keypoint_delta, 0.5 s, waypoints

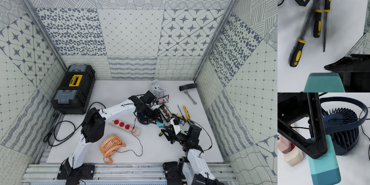R 168 784 323, -73 33 60, 69 33 65, 35. L 132 758 360, 67 69 -27, 67 -72 -17, 40. Camera 884, 0 78 62, 100 0 0

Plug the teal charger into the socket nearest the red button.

R500501500497499498504501504 L493490501473527505527470491
